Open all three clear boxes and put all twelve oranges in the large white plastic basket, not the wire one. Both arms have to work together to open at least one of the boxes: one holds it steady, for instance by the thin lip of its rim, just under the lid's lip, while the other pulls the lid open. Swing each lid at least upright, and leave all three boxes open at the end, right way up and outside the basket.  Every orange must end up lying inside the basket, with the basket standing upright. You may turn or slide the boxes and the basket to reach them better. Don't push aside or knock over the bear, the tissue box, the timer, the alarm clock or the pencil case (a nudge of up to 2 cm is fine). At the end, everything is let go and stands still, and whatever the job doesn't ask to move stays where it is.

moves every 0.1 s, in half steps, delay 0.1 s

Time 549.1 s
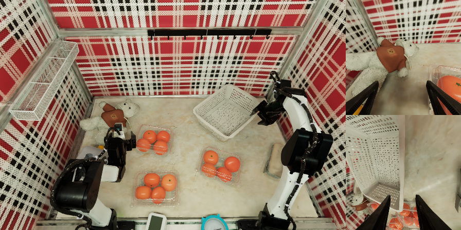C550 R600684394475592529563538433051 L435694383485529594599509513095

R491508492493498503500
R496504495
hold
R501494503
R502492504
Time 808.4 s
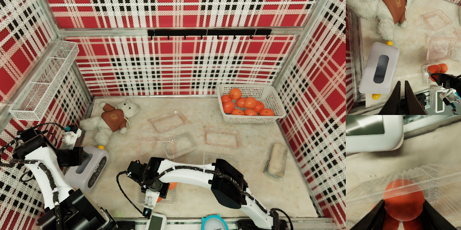C550 R479714315499600501403499525060 L414671337529585545596471493010

R500366500
R522352517502506508490
R550358533502512511490
R575392547503518507490
R578420559502524504490
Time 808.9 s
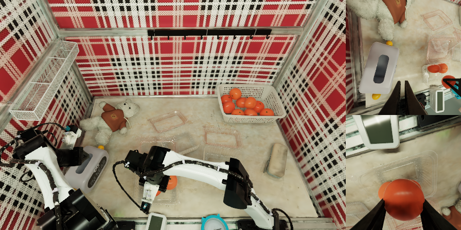C550 R480689318491600504404490527060 L414671337529585545596471493010

R578448563502524501490
R555474544499518497490
R552476544500518500490
R555472548502520501490
R567464558503522502490
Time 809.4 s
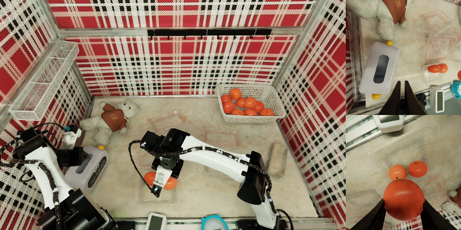C550 R492683327492600505408491538060 L414671337529585545596471493010

R552464551504520505490
R552466551505518503490
R556470554505518503490
R565472562506522502490
R552476551504518501490
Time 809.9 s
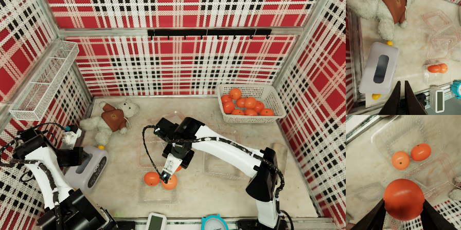C550 R501678336490599507413488549060 L414671337529585545596471493010

R552474556506518502490
R552476559508516503490
R560470568509518504490
R550472555509514504490
R550474559509514504490
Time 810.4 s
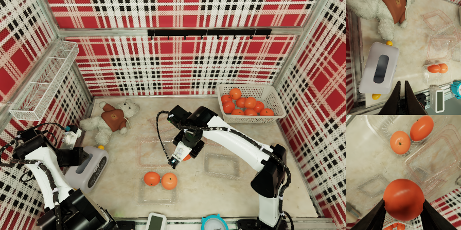C550 R511675347490599511421486559060 L414671337529585545596471493010

R550476562511514505490
R555474572511518505490
R545474563511514505490
R544472565514514504490
R542470571517514507490
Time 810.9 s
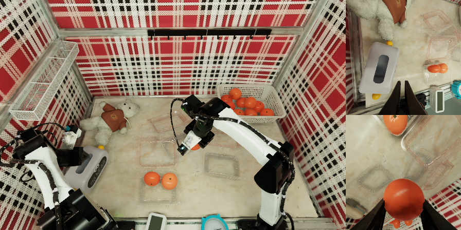C550 R521674358491599514428484568060 L414671337529585545596471493010

R549468582519516508490
R539470571517514507490
R540470574519514508490
R540474577517514507490
R548476587517516507490
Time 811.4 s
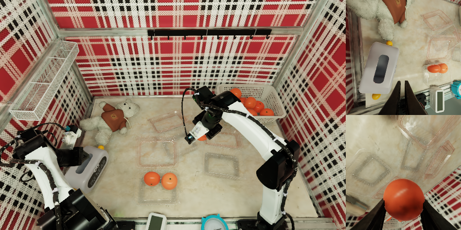C550 R530671369491597520435478573060 L414671337529585545596471493010

R539480576516514505490
R540492577514514504490
R541504580512514503490
R548504591514516504490
R539502579514514504490
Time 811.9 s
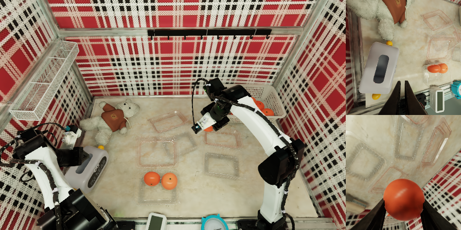C550 R540668380490596527444472578060 L414671337529585545596471493010

R541500580514514504490
R541500582516514505490
R548502594517518507490
R541504580514514504490
R544506579514516507490
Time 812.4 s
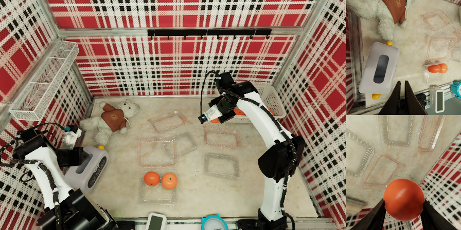C550 R550669392492594534454466582060 L414671337529585545596471493010

R544506582516516508490
R552506592518518509490
R543506581514514507490
R543508584516516508490
R543510584516516508490
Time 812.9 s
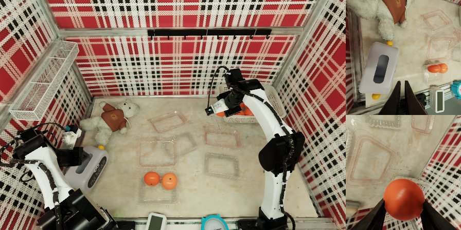C550 R558670401493592539462461584060 L414671337529585545596471493010

R552512592518520509490
R544510579516518508490
R548516577515520510490
R548520580517520511490
R555524591518522512490
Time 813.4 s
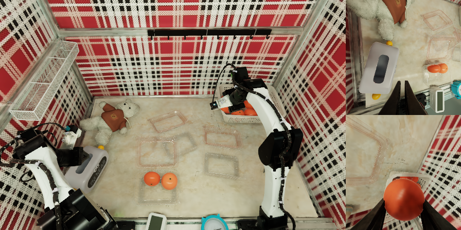C550 R566673411494589544471456585060 L414671337529585545596471493010

R546520579517520511490
R544530575515520510490
R539538571512520510490
R541550575511522512490
R536544565509518511490
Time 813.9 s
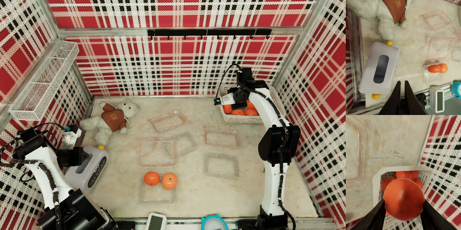C550 R575681422496587549484452586060 L414671337529585545596471493010

R529546550504516508490
R518538538506512506490
R510536535504510505490
R509540530502510504490
R508546527499508504490
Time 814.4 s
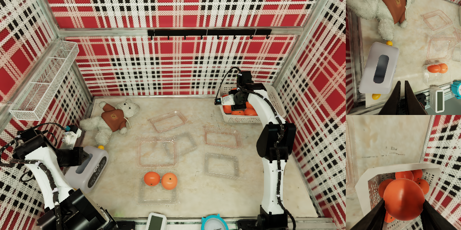C550 R577689426497588547490453588060 L414671337529585545596471493010

R510540525501508503490
R509532523503506502490
R507526522503506502490
R508528520502506501490
R508532517
